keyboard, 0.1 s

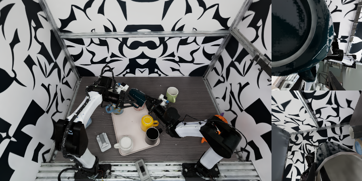R 60 645 465, -64 -19 74, -29 96 -1, 9. L -16 639 419, 94 35 -6, 34 -94 -6, 42. Camera 893, 0 78 62, 100 0 0

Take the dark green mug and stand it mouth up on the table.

R> d2 f11 s1 k2 q1 l5 x9 L> a10 w8 i3 e1 j2
